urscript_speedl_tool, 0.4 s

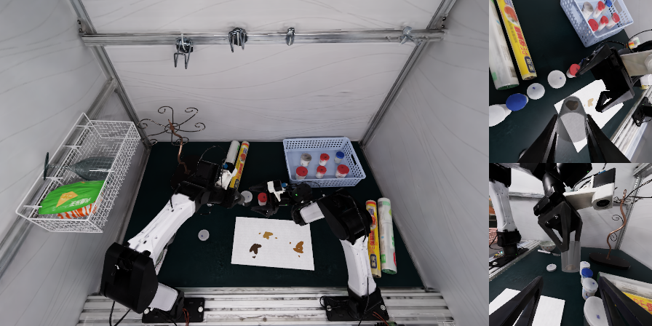R 28 762 428, -99 -11 -7, -6 -6 100, 77. L -42 733 419, 56 75 35, 79 -36 -50, 38. Camera 905, -1 78 62, 100 1 0

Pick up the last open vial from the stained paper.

speedl(in_tool([0.000, 0.000, 0.000, 0.00, 0.00, 0.00]), a=5) # right
rq_move(47) # right
speedl(in_tool([0.001, 0.000, 0.002, 0.00, 0.00, 0.00]), a=5) # left
rq_move(181) # left
